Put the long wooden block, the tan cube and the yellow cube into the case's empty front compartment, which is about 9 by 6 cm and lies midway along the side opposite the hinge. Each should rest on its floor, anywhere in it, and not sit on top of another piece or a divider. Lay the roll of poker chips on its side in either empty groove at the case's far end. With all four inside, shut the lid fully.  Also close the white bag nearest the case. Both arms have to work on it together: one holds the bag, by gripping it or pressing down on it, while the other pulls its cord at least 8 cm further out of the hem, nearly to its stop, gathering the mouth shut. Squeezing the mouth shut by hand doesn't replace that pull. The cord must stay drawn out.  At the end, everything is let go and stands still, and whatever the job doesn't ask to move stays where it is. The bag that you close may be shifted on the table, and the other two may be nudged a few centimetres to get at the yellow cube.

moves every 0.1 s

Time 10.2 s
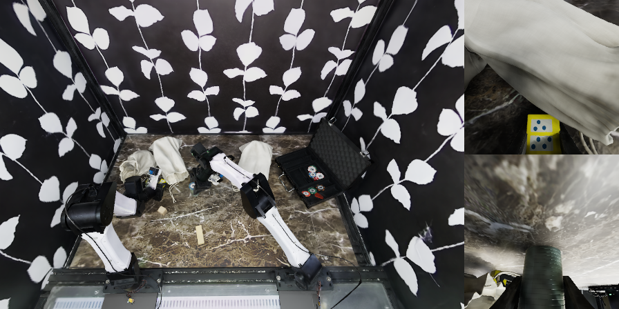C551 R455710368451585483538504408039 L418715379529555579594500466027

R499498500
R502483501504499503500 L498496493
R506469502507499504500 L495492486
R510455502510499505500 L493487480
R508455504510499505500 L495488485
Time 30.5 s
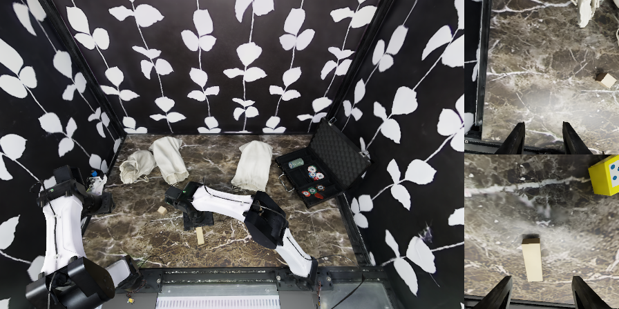C551 R469705323502600499598498519060 L387678331495595532599500516040

R491497490500495500500
R493496492500495500500
R495495494500496501500
R498494495500497501500
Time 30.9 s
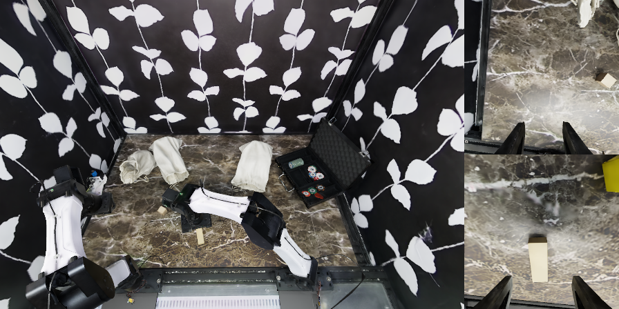C551 R467705321502600498598498521060 L387678331495595532599500516040

R499493495500497501500
R499493496500497501500
R499493496500497501500
R499493496
R499494497
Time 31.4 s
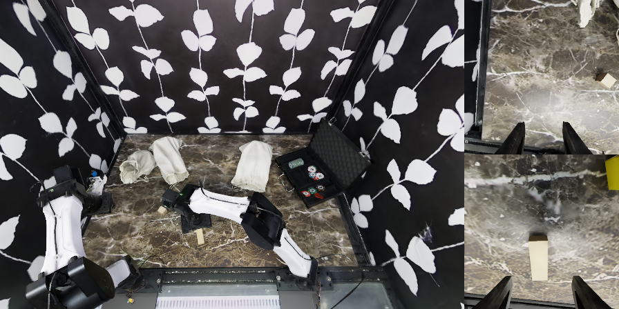C551 R467705321502600498597498523060 L387678331495595532599500516040

R499494498
R499494500
R499494501
R499494501
R499494501
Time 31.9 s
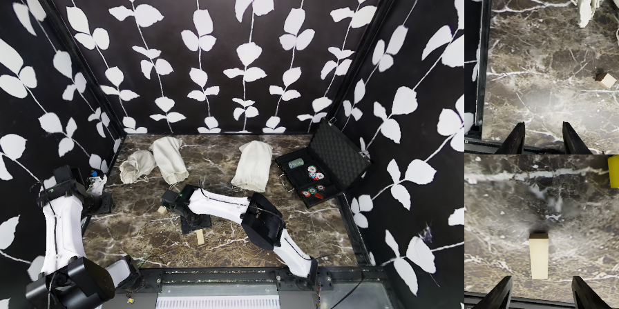C551 R467705320503600498597498524060 L387678331495595532599500516040

R499495501
R499496501
hold
hold
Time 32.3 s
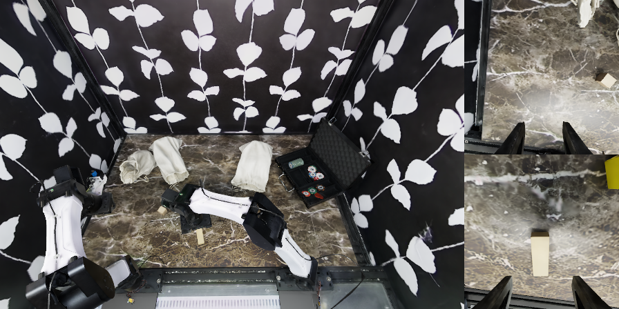C551 R467704320501600498597499524060 L387678331495595532599500516040

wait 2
R500511498500499500500
R500519496
R500523494
R500524494500498499500
R497522496
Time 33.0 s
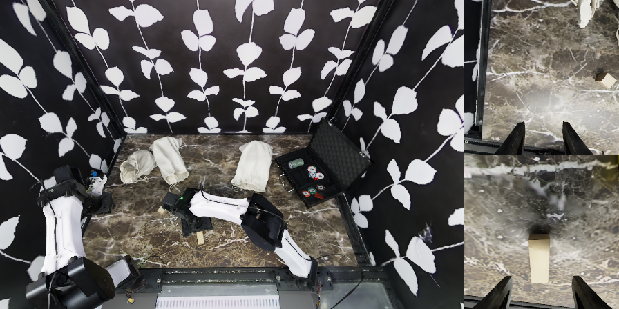C551 R468708319502600498597499525060 L387678331495595532599500516040

R498522497
R500522497
R501520497
R501520498500499499495
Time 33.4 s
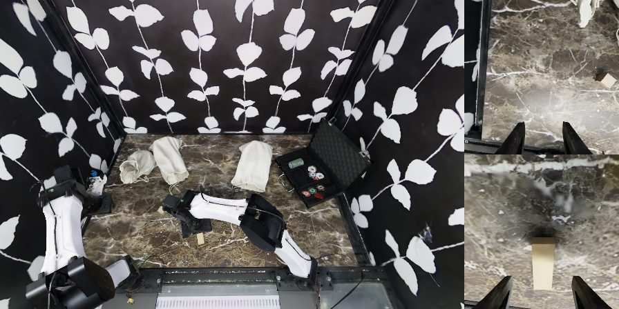C551 R466710319500600499597500525059 L387678331495595532599500516040

R501521498500499498495
R503523498
R502522498
R504522498
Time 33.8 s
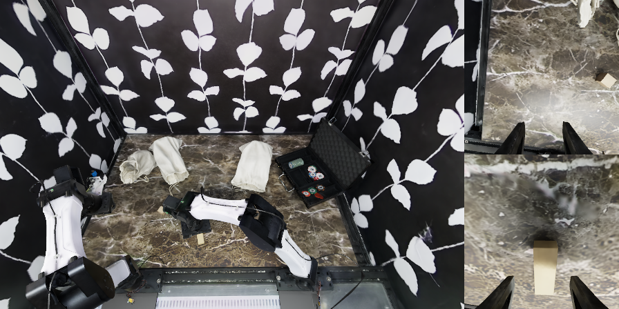C551 R466712319499600499597501525056 L387678331495595532599500516040

R504520498499499497500
R504519497499499497495
R505519497499500497495
R505518497499500496490
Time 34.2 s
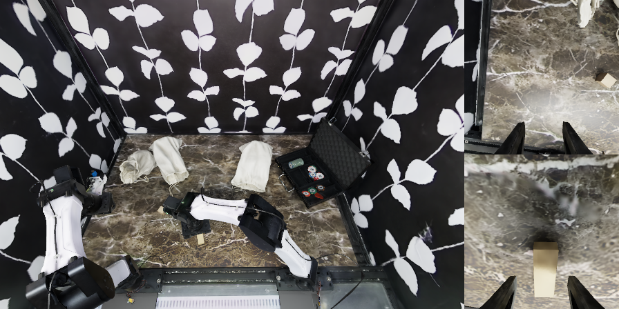C551 R466713319499600499597501526049 L387678331495595532599500516040

R505518497499500496490
R503515498499500497490
R503513498500500497490
R503508499500500498490
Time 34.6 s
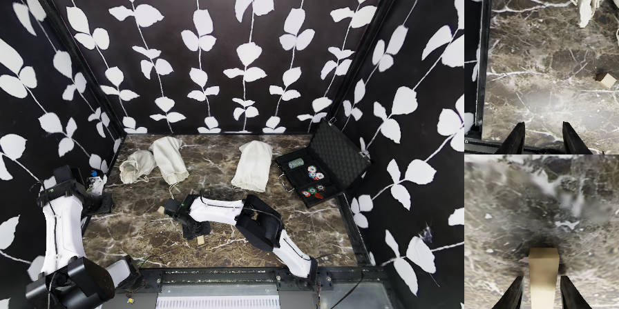C551 R467716318501600498597499526034 L387678331495595532599500516040

R501502500500500499490
R500500502501500500490
R500499502501500500490
R500499502501500500490
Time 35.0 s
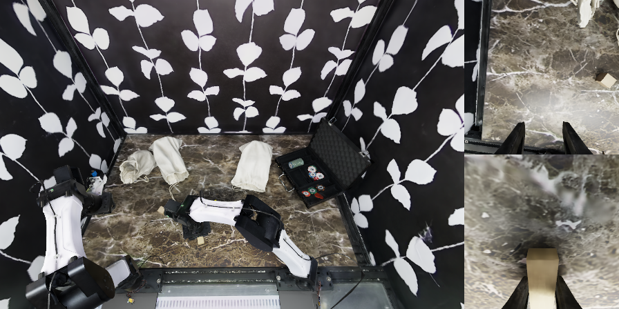C551 R467717318502600498597499526024 L387678331495595532599500516040

R500499502501500500490
R500499502501500500495
R500499502501500500495
R500499502501500500495
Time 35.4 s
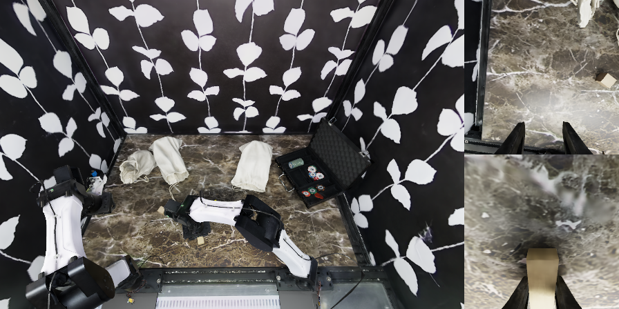C551 R467717318502600498597499526024 L387678331495595532599500516040

R500499502500500500505
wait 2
R503477503
R506455504
R518453510
R530458515
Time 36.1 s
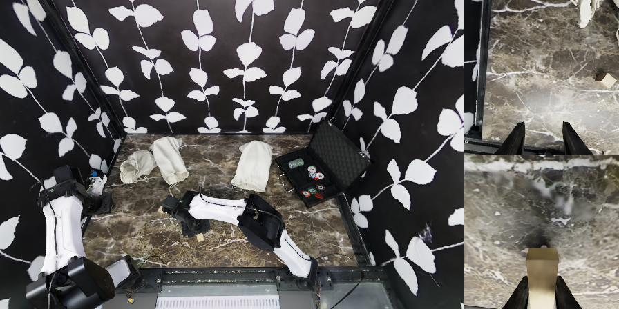C551 R468710320502600499596499527024 L387678331495595532599500516040

R543467519
R534478512
R532483510499497500500
R532484511499496501500
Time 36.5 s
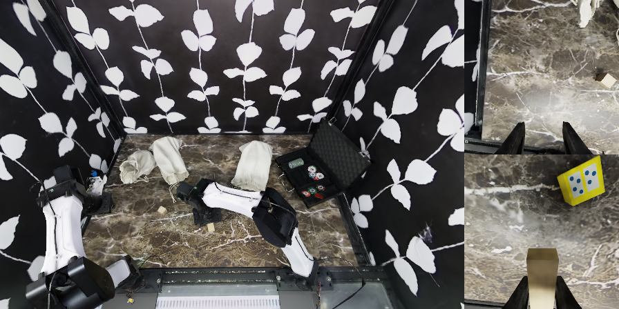C551 R478705326503600499597497524024 L387678331495595532599500516040

R538482514499496501500
R527481513500497503500
R527481514500497503500
R530483512499496502500
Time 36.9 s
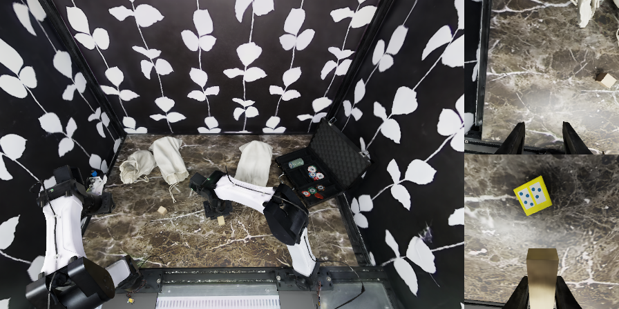C551 R489702332503600499596497526024 L387678331495595532599500516040

R537483513499496502500
R529484510499497502500
R529483510499497503500
R530484511499496502500
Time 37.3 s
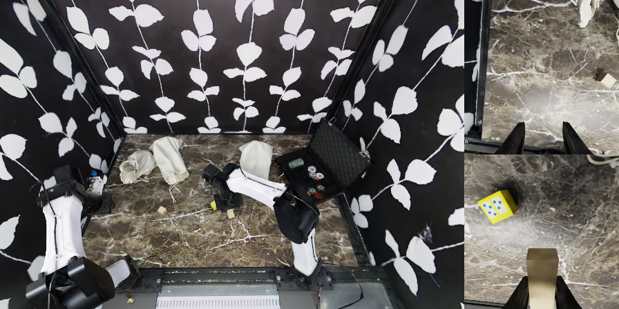C551 R497700338503600500596497526024 L387678331495595532599500516040

R537484512499496502500
R529485508499497502500
R529485508499496502500
R530485509499495502500
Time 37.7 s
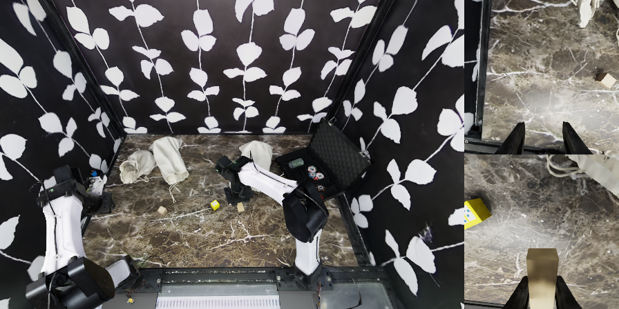C551 R508697344503600500596497528024 L387678331495595532599500516040

R536485512498496502500
R529486507498497502500
R528487507499496503500
R528487508499495503500
